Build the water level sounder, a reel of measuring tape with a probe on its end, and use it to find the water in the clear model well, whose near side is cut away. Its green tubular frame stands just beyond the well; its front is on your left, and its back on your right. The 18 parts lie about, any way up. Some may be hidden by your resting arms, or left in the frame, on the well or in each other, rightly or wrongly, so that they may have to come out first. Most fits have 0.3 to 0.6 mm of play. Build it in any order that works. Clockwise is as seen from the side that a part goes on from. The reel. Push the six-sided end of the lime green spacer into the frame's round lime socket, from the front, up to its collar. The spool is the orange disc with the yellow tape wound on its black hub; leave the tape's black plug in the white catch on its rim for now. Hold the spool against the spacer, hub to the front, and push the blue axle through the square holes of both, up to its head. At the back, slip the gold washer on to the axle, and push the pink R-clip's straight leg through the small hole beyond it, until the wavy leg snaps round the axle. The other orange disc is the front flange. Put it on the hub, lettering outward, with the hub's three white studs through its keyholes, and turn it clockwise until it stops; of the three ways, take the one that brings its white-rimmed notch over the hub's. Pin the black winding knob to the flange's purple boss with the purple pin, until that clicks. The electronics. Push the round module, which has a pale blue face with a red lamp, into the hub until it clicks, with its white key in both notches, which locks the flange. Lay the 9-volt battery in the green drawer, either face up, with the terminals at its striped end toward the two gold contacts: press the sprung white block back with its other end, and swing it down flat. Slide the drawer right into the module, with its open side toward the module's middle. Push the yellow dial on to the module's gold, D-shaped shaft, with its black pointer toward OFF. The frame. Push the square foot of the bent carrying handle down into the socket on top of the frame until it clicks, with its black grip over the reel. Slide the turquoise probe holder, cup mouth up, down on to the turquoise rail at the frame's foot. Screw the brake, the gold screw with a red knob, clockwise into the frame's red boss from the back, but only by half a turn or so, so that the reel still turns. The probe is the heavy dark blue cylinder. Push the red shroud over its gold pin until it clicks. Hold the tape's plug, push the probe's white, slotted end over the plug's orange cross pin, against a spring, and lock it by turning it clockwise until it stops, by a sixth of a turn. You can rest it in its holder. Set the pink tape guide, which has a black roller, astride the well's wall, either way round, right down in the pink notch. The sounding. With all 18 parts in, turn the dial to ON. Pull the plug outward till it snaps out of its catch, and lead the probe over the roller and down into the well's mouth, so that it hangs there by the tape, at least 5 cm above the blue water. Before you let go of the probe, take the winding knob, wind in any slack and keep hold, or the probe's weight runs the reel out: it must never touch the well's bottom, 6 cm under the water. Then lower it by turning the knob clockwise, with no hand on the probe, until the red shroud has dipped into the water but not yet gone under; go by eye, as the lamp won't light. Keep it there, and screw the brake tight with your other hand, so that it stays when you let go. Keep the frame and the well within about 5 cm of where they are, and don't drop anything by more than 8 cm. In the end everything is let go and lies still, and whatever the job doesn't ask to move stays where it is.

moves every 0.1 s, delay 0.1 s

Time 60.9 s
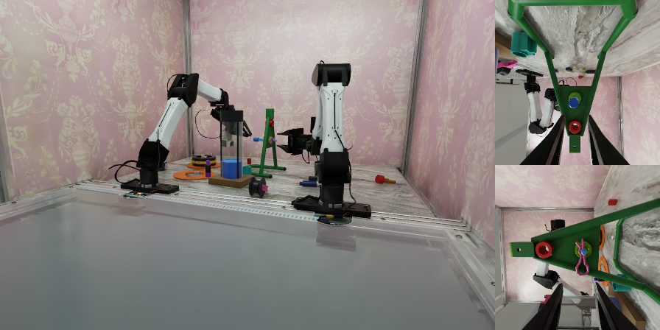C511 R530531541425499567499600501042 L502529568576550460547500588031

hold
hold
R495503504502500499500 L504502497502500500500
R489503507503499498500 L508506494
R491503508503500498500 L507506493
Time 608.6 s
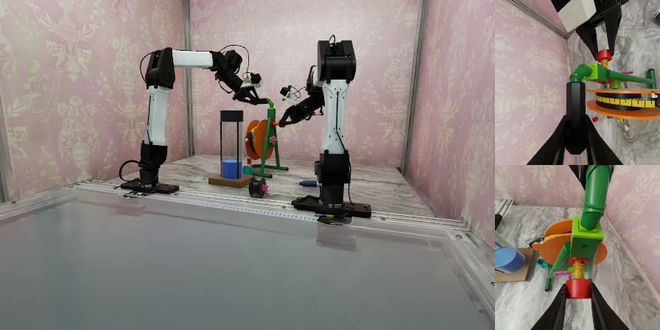C511 R535515551432554550551487585031 L511493565576560525465571439023

R492495503512498495490
R492495503517498492490
R492495504515498493490
R492494505512498494490
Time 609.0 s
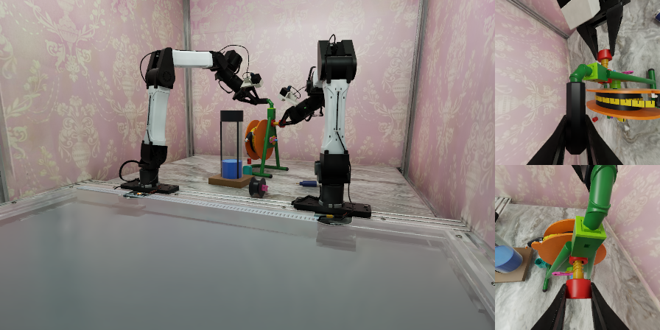C511 R535516551433552553551481584031 L511493565576560525465571439023

R492495505503498499490
R491495505497498503490
R491495506499498502490
R490496506502498501490
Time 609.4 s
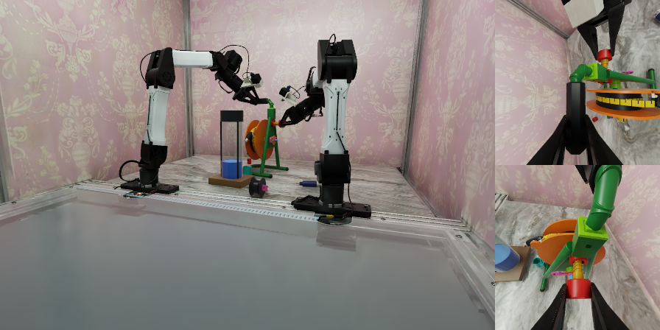C511 R535515551434553553551480584031 L511493566576560525465571439023

R490496505504498500490
R490496505504498500490
R491496505504498500490
R491496505504498500490
R491496505504498500490
R490496505504498500490
R490496505504498500490
R491496505504498500490
R491496505504498500490
R491496505504498500490
R491496505504498500490
R490496505504498500490
R490496505504498500490
R493497504504498501490
R496498503503498501490
R497498502503498502490
R499499501502498502490
R502500500502498503490
R503500500501498503490
R503500500502498503490
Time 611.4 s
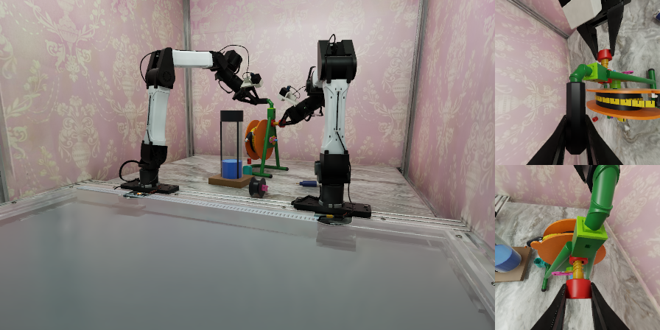C511 R535516551433553553551481584031 L511493566576560525465571439023

R502499500
hold
hold
hold
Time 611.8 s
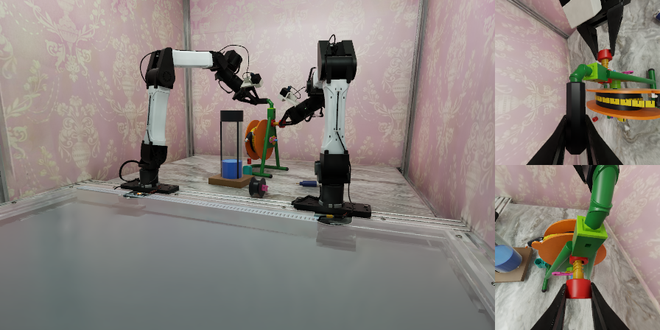C511 R535516551432552552551482584031 L511493566576560525465571439023

hold
hold
hold
hold
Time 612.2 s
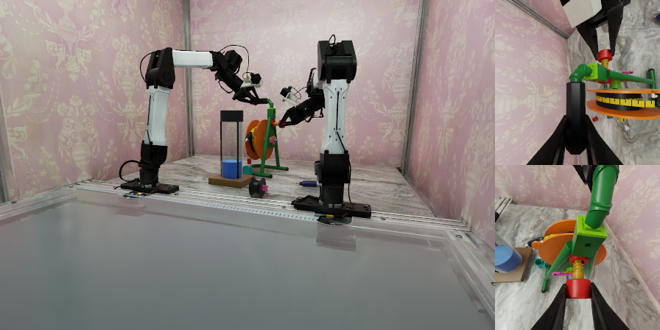C511 R535516551432551552550481584032 L511493566576560525465571439023

hold
hold
R500498499
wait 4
R501499500500500499490
R503499502499501499490
R502498502497501500490
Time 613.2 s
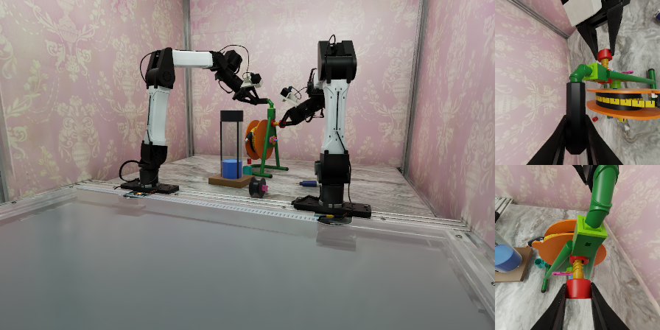C511 R535516551431551552550481585032 L511493566576560525465571439023

R501498502494501502490
R500498502492501504490
R499497502491500505490
R499497502489501506490
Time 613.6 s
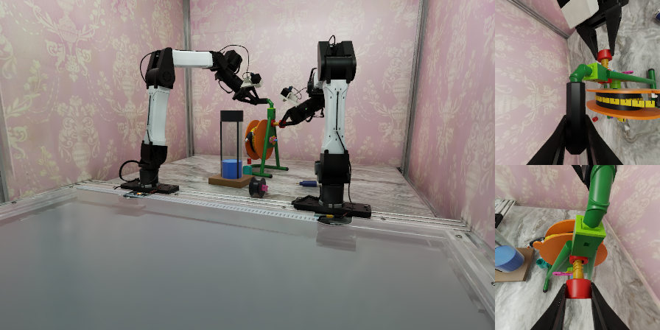C511 R535516551430551550549485586032 L511493566576560525465571439023

R498497502487501507490
R498497502487502507490
R498497502486502507490
R499497503487502507490
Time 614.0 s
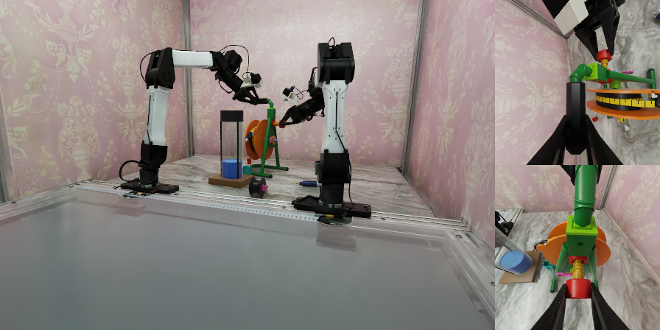C511 R535516551426551544550497587032 L511493566576560525465571439023

R498497503486502507490
R497497503487502507490
R496497504487502507490
R495497505487501507490
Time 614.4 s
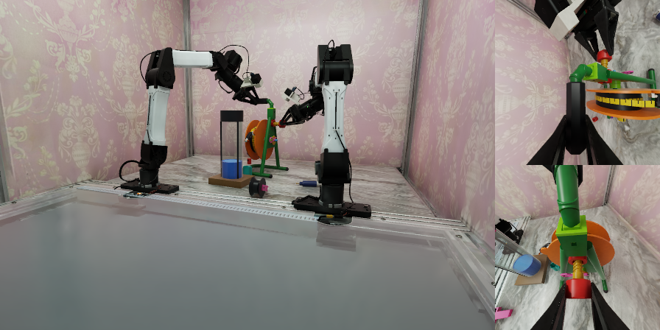C511 R535516551423551538550512586032 L511493566576560525465571439023

R494497506487501507490
R494497506491501505490
R494497506495501502490
R494497506
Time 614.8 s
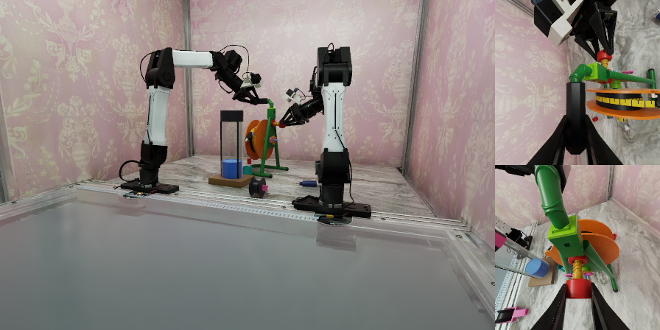C511 R535516551420550533550525583032 L511493566576560525465571439023

R494497506
R494497506
R494497506
R495498506
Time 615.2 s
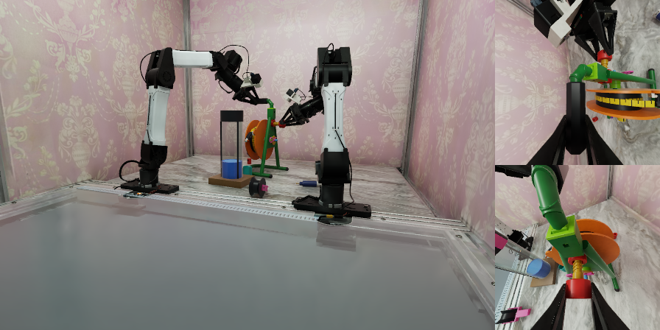C511 R535516551420550532550528582032 L511493566576560525465571439023

R495498506
R495498506503499499490
R495498506503499499490
R495498506503499499490
R495498506503499499490
R495498506503499499490
R496498505
R497497503502499500490
R499497502
R500497500501499501490
R498497500503499499490
R496497500506498497490
R496497501503498498490
R497496501501499500490
R497496501499499502490
R498495501497499503490
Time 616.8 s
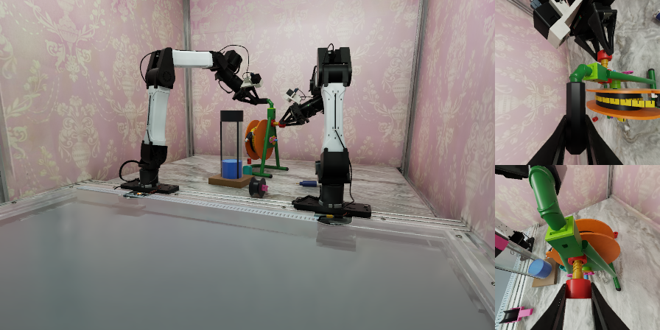C511 R535516551419550532550529581032 L511493566576560525465571439023

R497496501500499501490
R496496501503499500490
R496496501507498498490
R495496501509498496490
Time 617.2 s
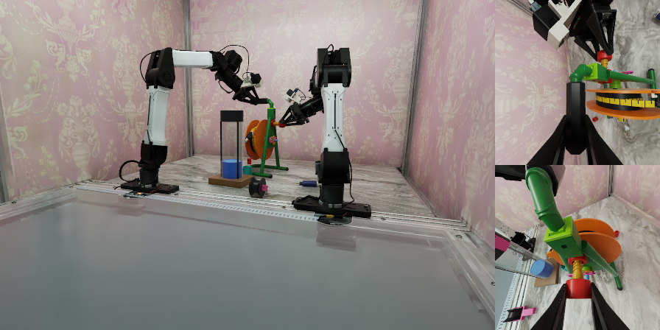C511 R535516551419550530550532581032 L511493566576560525465571439023

R495496501506498498490
R495495501504498499490
R494495501501498501490
R494494501499498502490
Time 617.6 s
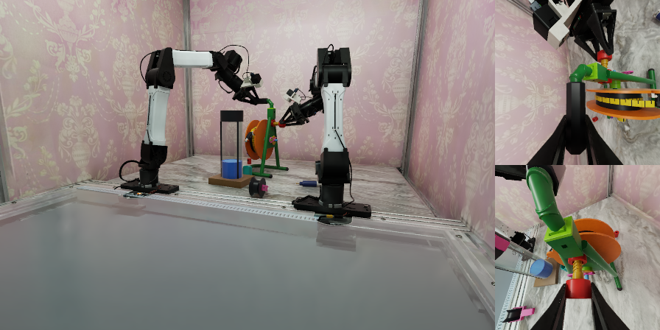C511 R535516551419550531550531581032 L511493566576560525465571439023

R494495502503498500490
R494495502508498497490
R494495502509498497490
R494495502508498497490
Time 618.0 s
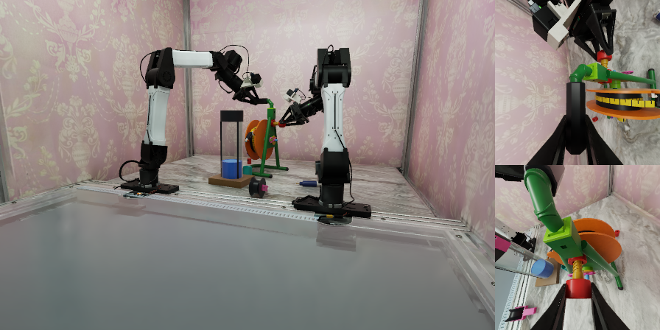C511 R535516551419551530550532580032 L511493566576560525465571439023

R494495502508498497490
R494495502507499497490
R494495502507499497490
R494495502507498497490
R494495502507498497490
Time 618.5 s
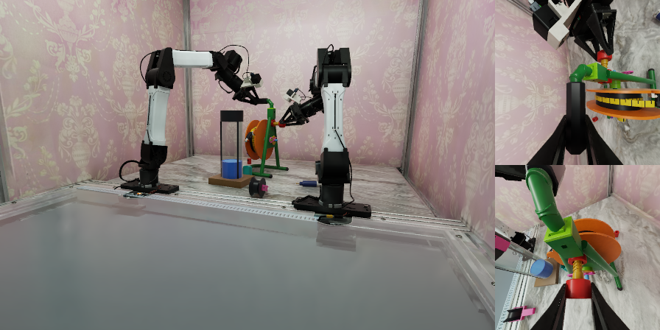C511 R535516551419550530550532581032 L511493566576560525465571439023

R494495502507498497490
R494495502507499497490
R494495502507499497490
R494495502507498497490
R494495502507498497490
R494495502507498497490
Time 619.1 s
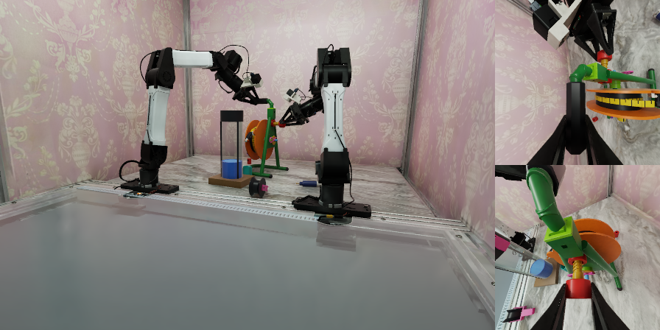C511 R535516551419550531550531581032 L511493566576560525465571439023

R498498502504499500490
R501500501501499502490
R501500501501499502515
R500500501501499502515
R500500501502499502514
R502500500
R504501499
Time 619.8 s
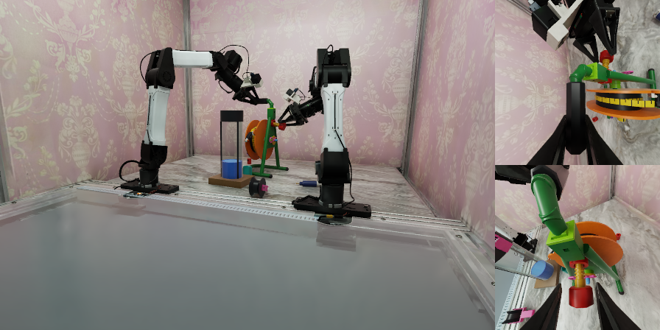C511 R534515551417548530548531582045 L511493566576560525465571439023

R505503498
R505503498
R503503498
R509499495
R517494492
R525488489
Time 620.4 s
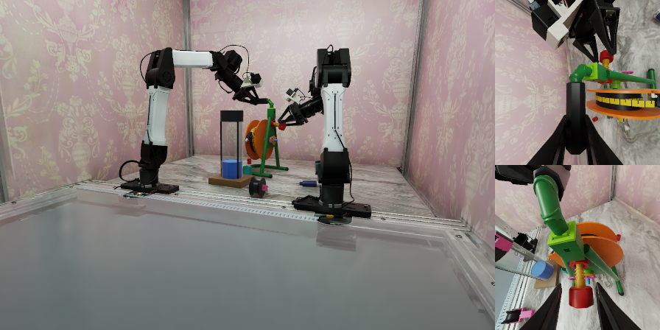C511 R534515551417547530547531582045 L511493566576560525465571439023

R530481488
R524482489513497497500
R517489488523494495500
R507497489532492492500
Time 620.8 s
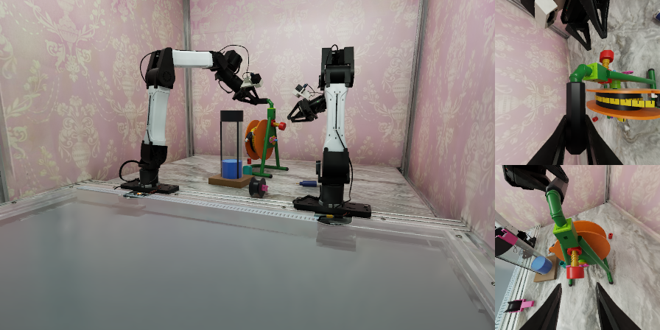C511 R544513548418547533548525584045 L511493566576560525465571439023

R502493493542491490500
R501487499549491489500
R503485504553492488500
R504485507554492488505
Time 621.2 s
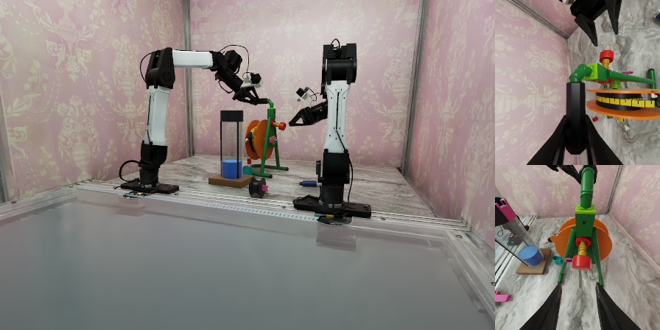C511 R544516544418542540543496590045 L511493566576560525465571439023

R504485508554492487505
R504483508553492487500
R504482507552493487500
R504481506550493488500
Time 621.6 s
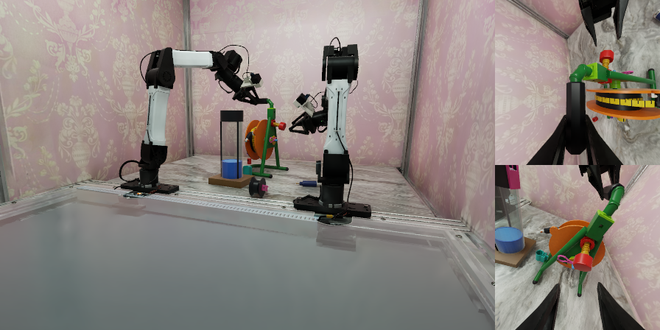C511 R544518544418529549533454583050 L511493566576560525465571439023

R504480505549494488500
R503479505547494489500
R502483505544495489500
R500488507540496490500
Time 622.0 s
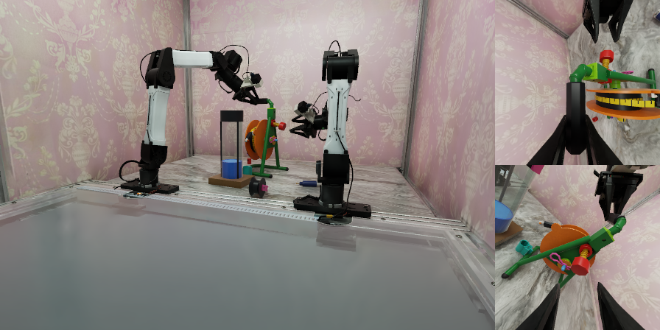C511 R544517544416515552523422558050 L511493566576560525465571439023

R499492507537497491500
R493490511527499494500
R486488513518501496500
R489487511511502499500
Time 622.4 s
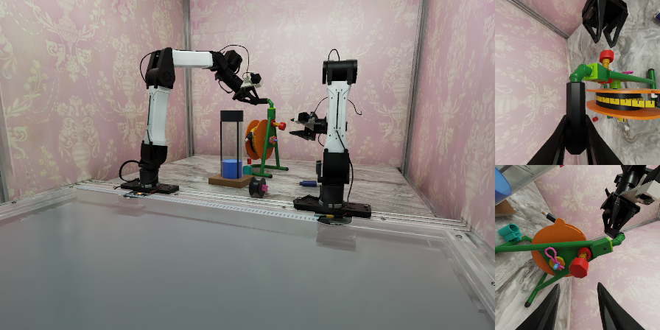C511 R543517546413505550514407533050 L511493566576560525465571439023

R494489511506504500500
R503492511503506501500
R505494511501506501500
R506494511501506501500
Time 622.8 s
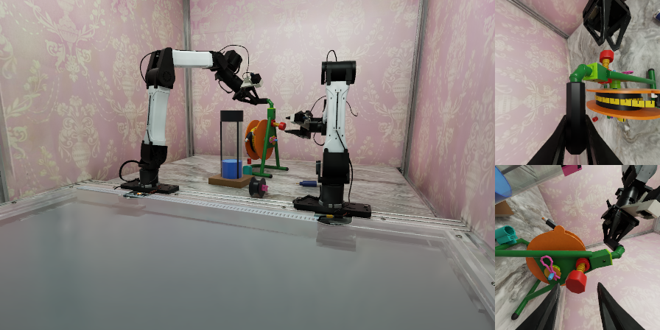C511 R538516545412503546511405528050 L511493566576560525465571439023

R506495511501506501500
R505495510501506501500
R504496508501504501500
R503496505
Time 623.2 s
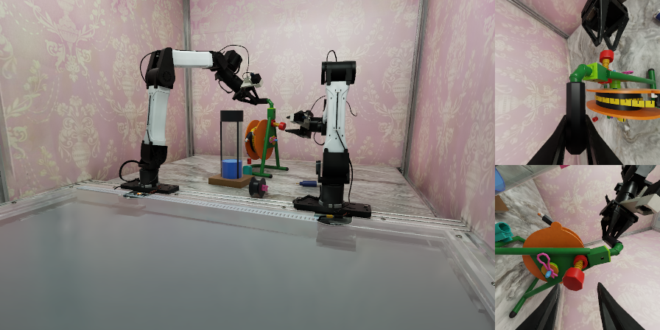C511 R539515547413503550513405527050 L511493566576560525465571439023

R501498503
hold
hold
hold
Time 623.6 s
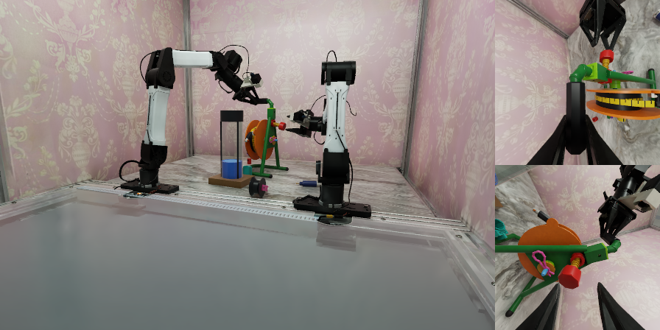C511 R540514548414502551514404526050 L511493566576560525465571439023

hold
R498500500506500495514
R497501500512500491514
R495501501517500488508
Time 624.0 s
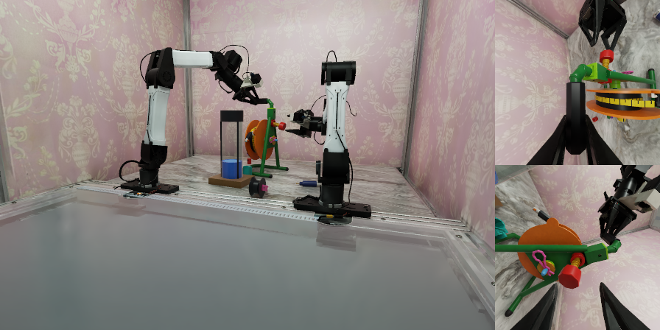C511 R540515548414502552512404524060 L511493566576560525465571439023

R495501501521501486500
R492499503517501488500
R490499503512500492500
R490498504507500495500
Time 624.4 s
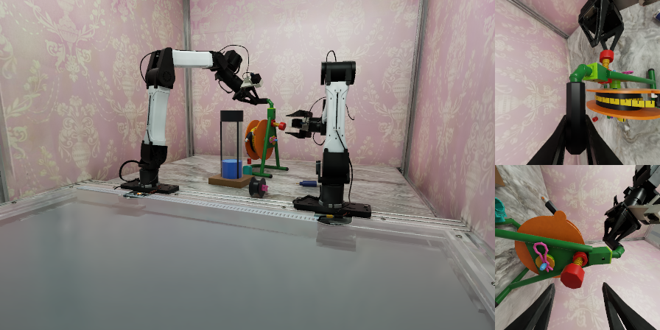C511 R539516549415503553502400509064 L511493566576560525465571439023

R491497504505500497500
R491499504503500498500
R491500504
R492501504
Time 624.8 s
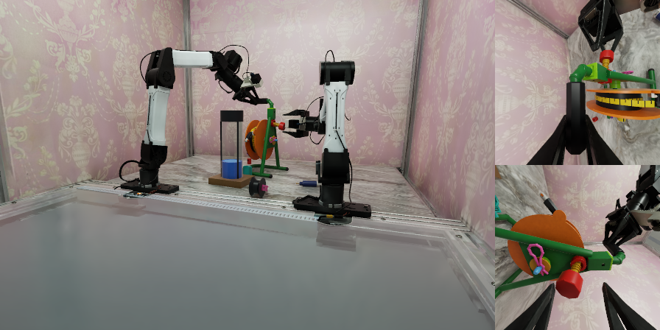C511 R536515551415502553500400504064 L511493566576560525465571439023

R495502503
R497502502
R498502501
R498502500
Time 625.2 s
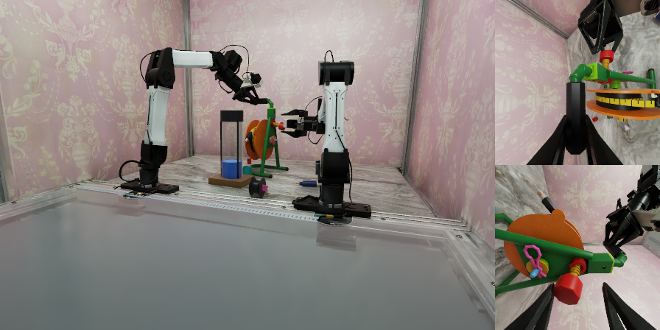C511 R535514551415502553500400504064 L511493566576560525465571439023

R498502500
R498502500
R498502500
hold
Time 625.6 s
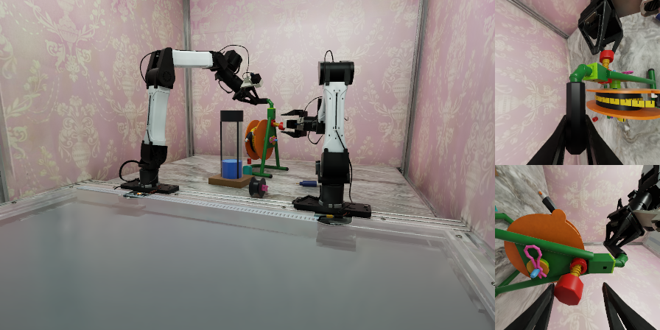C511 R535515552415503553499400504064 L511493566576560525465571439023

hold
R500500500500500499460
R500500500500500500460
R500499500500500500460
